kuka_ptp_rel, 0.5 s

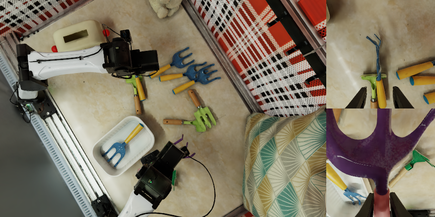R joints 21 101 90 -78 0 23, 306 -188 139, 0 0 -100, -4 -100 0, 21. L joints -24 127 120 -81 -14 -89, 417 170 121, 13 22 -97, 91 -41 3, 35. Camera 401 -72 892, 3 5 -100, 85 -52 0

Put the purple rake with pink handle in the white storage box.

R: PTP_REL {A1 11.44, A2 -8.98, A3 -11.62, A4 5.28, A5 2.40, A6 4.76}
R: GRIP(0.0)
L: PTP_REL {A1 0.19, A2 0.34, A3 0.51, A4 -0.30, A5 0.09, A6 -0.06}
L: GRIP(36.5)
